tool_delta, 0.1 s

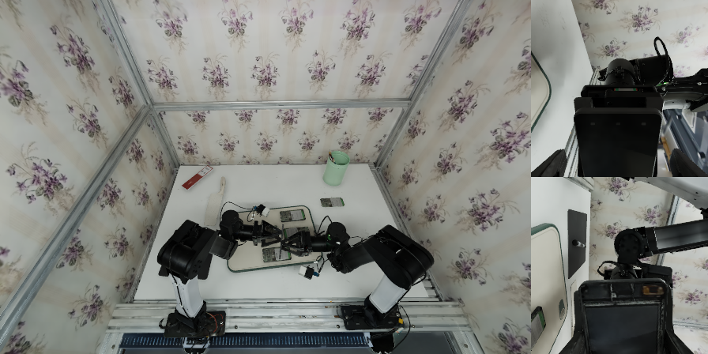R 60 747 336, -100 2 -3, -2 -99 -16, 57. L 38 742 369, 99 1 -12, -1 -99 -15, 78. Camera 899, -1 75 67, 100 1 0

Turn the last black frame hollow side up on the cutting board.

R500498504504497504495 L498505463504499502500
